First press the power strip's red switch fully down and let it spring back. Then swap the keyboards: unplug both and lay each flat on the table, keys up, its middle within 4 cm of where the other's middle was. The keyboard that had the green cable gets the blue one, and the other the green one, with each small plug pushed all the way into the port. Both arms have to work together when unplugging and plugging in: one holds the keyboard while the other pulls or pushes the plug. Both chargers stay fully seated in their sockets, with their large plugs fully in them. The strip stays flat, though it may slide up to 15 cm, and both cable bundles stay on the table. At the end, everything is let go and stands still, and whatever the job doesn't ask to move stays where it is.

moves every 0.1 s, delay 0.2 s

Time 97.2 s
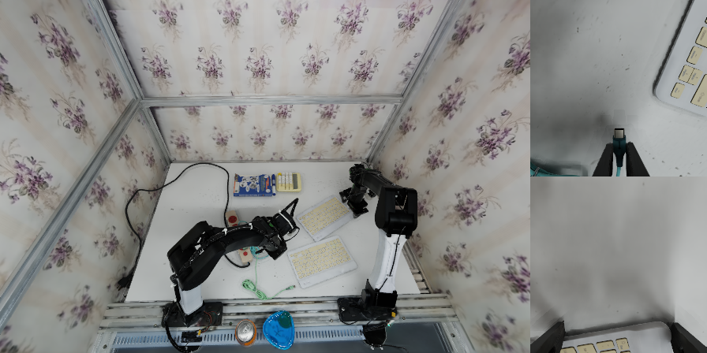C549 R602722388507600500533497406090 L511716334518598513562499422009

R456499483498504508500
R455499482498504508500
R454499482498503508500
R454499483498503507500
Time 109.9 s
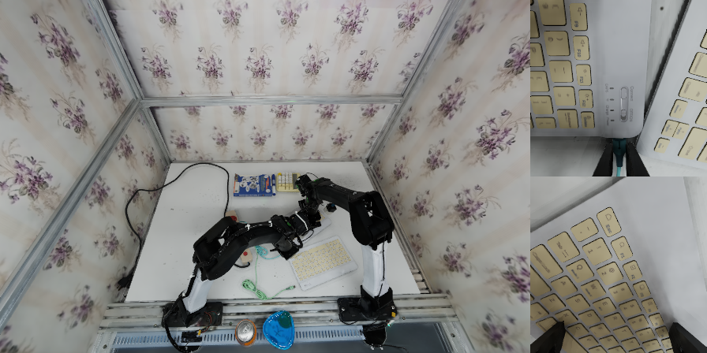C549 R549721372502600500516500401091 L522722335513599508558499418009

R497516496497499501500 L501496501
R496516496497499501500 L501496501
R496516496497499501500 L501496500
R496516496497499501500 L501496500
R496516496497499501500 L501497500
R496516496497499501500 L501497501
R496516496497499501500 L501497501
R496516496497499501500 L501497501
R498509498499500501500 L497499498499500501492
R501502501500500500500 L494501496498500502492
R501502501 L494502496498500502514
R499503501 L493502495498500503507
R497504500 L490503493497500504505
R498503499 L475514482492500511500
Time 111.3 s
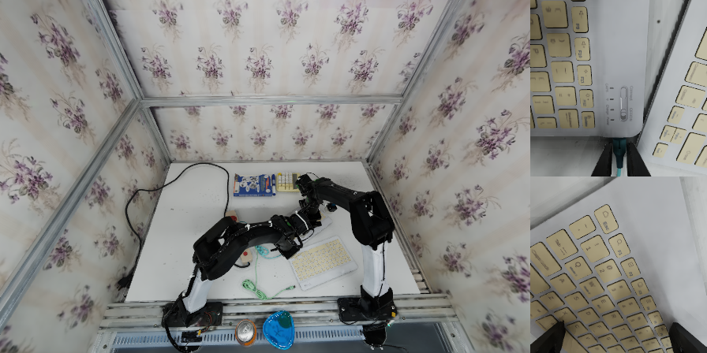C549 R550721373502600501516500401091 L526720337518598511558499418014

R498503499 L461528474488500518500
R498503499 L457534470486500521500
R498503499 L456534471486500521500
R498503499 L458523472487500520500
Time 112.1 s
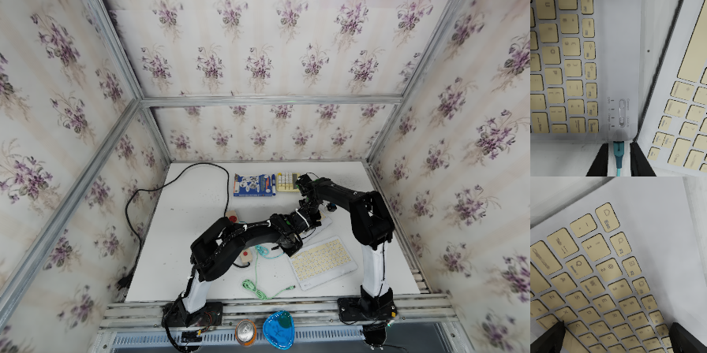C549 R550721373502600501516501401091 L526718338519597513558499418018

R502469492497498502500 L487477453496510507500
R504468490498498502500 L487485450496511507500
R510470480500496502500 L482495447495512509500
R514473472502495502500 L480499448495512510500
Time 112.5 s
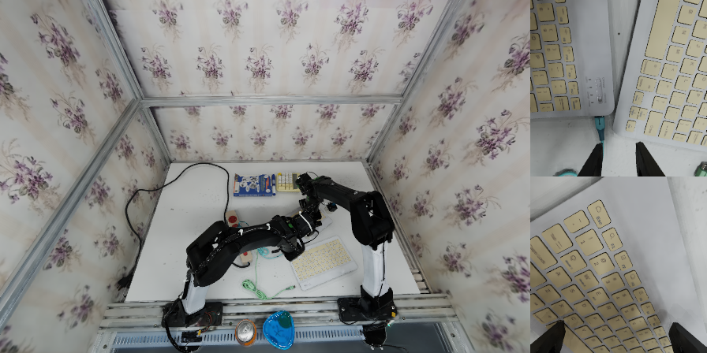C549 R550719371502600497516497401091 L527712329519598511552499414026

R519479464502494502500 L480499448496512509500
R520485465502494502500 L482497449496512508500
R519488468503493502500 L483496452497512508500
R519489468504493502500 L484496456497511508500
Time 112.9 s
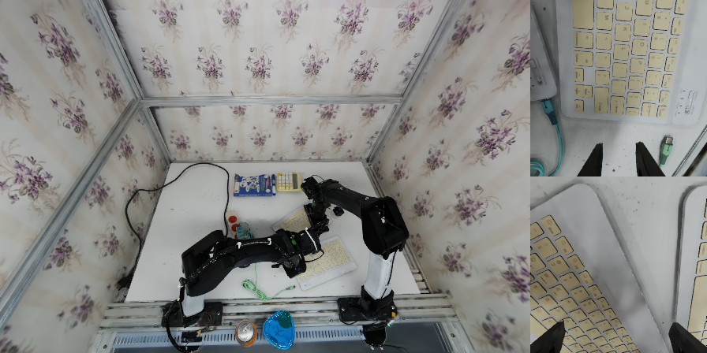C549 R555714361502600495519495402091 L527712315518598507540499408026

R512489480504494502500 L482497469497507508500
R512489481504494502500 L482505480498504508500
R514490478504494502500 L483513488498501508500
R519492467503494502500 L485520490498501508500
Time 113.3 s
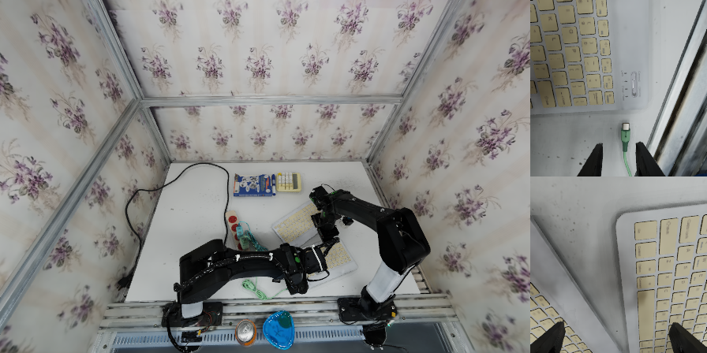C549 R561714349502600495524494403091 L529712303518598505528500404026

R514490478504495502500 L485517492498500508500
R513490479504495502500 L484514493498500508500
R514493476503494502500 L482510494497500509500
R518494467502493501500 L481507494497500509500
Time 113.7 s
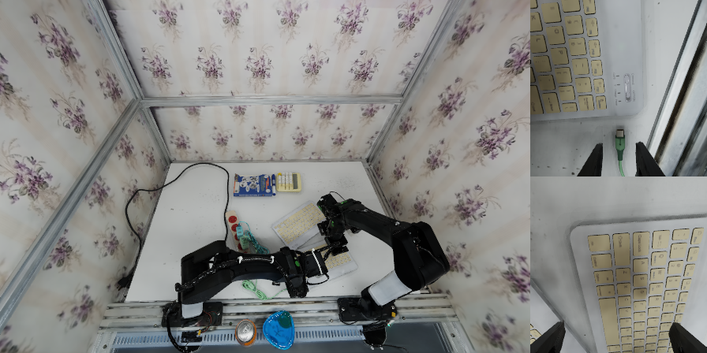C549 R566713340501600496528496404091 L529715302519598505527499404026

R514493476502494501500 L480507494497499509500
R507500488502496501500 L480507494497499510500
R503510496 L480507494497499510500
R502516499 L483506495498500509500
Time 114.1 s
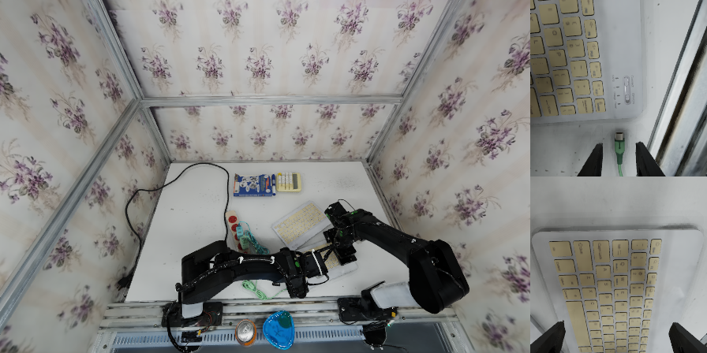C549 R570713332501600498532498405091 L530715302520598505527499404026

R500516503 L487503496498500506500
R499510506 L491501497499500504500
R498508507503499501500 L496500498
R499507506503499501500 L498499499
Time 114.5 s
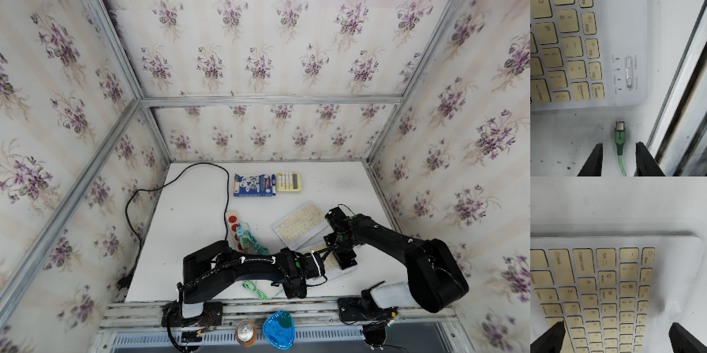C549 R571718329501600496533496406091 L526717301513599503527499404026

R499507504
R500507503
R499506504 L502499501
R500509504 L502499501
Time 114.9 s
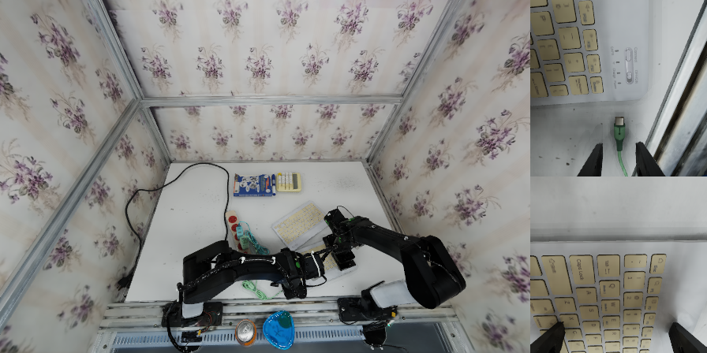C549 R571721330501600497533497406091 L525717300511599503527499404026

R500510503 L502499501
R500510503 L502499501
R500510503
R500510503
R500510502
R500510502
R500510503
R500510503
R500510502
R500510503
R500510503
R500510502
R500510502
R500510502
R500510502 L501502500
R500510502 L501505500
R500510502 L501507500
R500510503 L501510500
R500509503 L499513500
R500510503 L497514499
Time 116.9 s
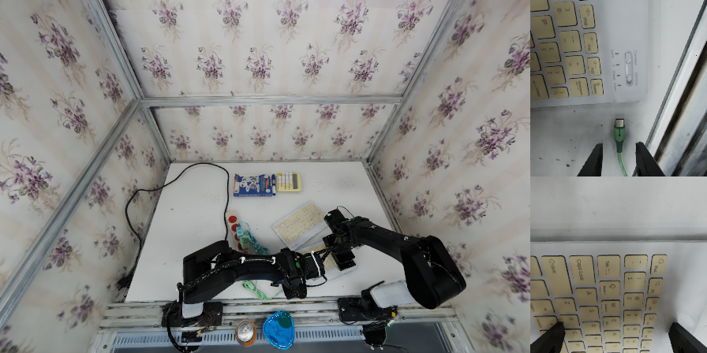C549 R571721330501600497533497406090 L525717300512599503527499404026

R500510503 L496514499
R500510502 L496512499
R500510502 L497510499
R500509503 L496509499
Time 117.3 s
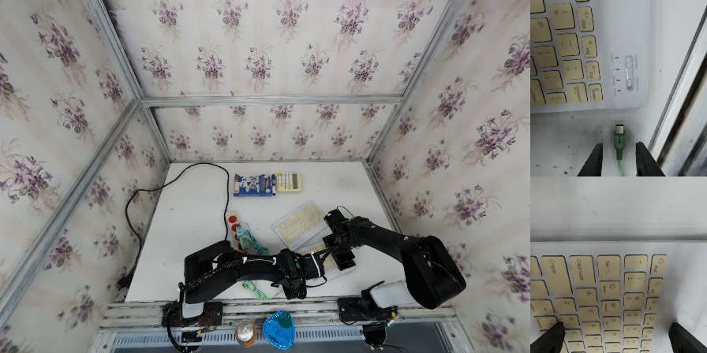C549 R571721330501600497533497406090 L526719301513599503527499404026

R500510502 L496509499
R500510502 L495509499
R500510503 L495508499
R500510503 L495507499
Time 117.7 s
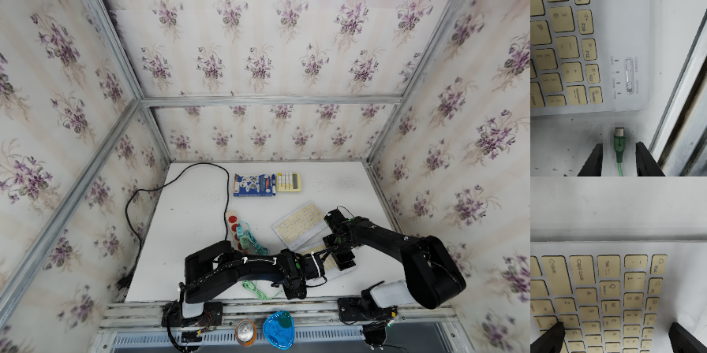C549 R571721330501600497533497406090 L526719301513599503527499404026

R500510502 L498504499
R500509503
R500510502
R500510502
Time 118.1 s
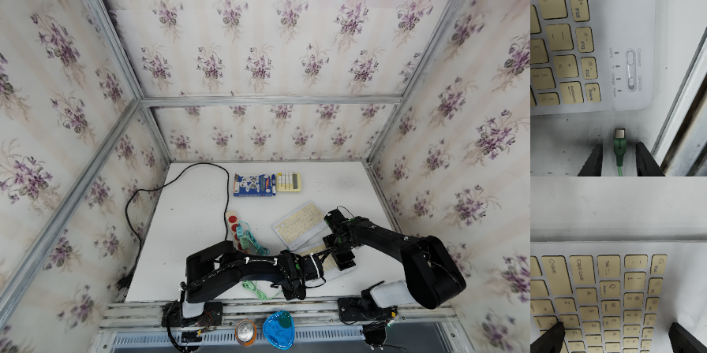C549 R571721330501600497533497406090 L525721300511599503527499404026

R500510502
R500510502
R500510502 L499500500500501500475
R500510502 L499500500500501500475
R500510503 L499500500500501500491
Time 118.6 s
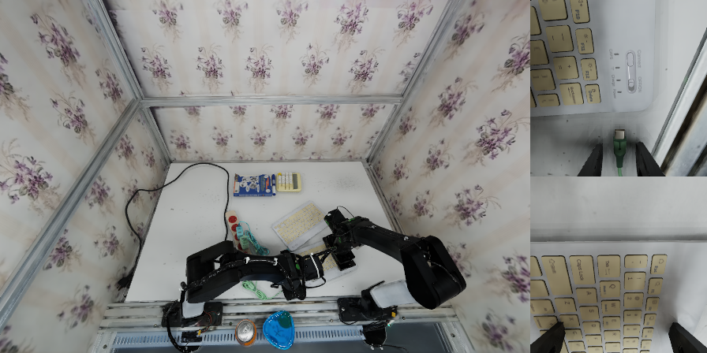C549 R571721330501600497533497406090 L525721300512599503527499404018

R500510502 L500499500500500500493
R500510502 L500500500500500500493
R500510502 L499499500500500500493
R500510502 L500494500
R500510502 L500489500
R500510502 L502489494500497500493
R500510502 L504488489500494499493
R500510502 L506487487500492499493
